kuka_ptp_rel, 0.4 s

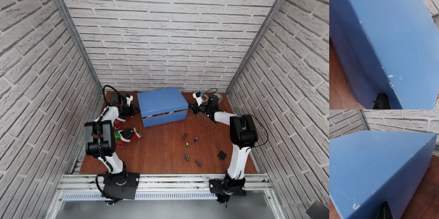R joints 11 121 75 19 -51 -5, 500 -78 136, 41 86 -29, 83 -49 -27, 0. L joints 12 96 64 -27 45 -9, 405 268 143, 50 -62 -60, -7 -73 68, 0. Camera -135 83 886, 61 1 -79, 7 -100 4

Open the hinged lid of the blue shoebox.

R: PTP_REL {A1 -0.93, A2 -0.06, A3 0.21, A4 1.22, A5 1.63, A6 0.29}
L: PTP_REL {A1 0.68, A2 -0.11, A3 1.11, A4 -1.04, A5 -1.03, A6 0.18}
